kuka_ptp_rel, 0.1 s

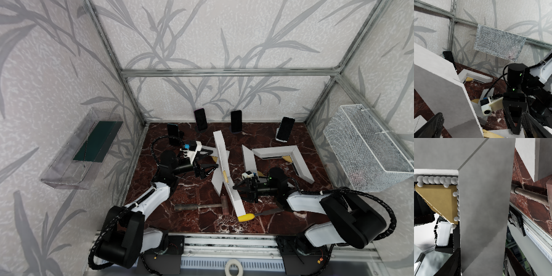R joints 29 86 20 48 -61 98, 192 -28 144, -3 99 -15, -41 -15 -90, 41. L joints -15 75 34 43 59 -16, 286 75 268, 26 -96 0, -93 -25 26, 86. Camera -89 80 892, 62 3 -79, 1 -100 -3

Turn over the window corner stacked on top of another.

R: PTP_REL {A1 0.09, A2 -0.21, A3 0.17, A4 0.85, A5 -0.20, A6 -0.10}
R: GRIP(26.1)
L: PTP_REL {A1 -0.03, A2 0.03, A3 -0.07, A4 0.03, A5 -0.03, A6 0.00}
L: GRIP(85.8)
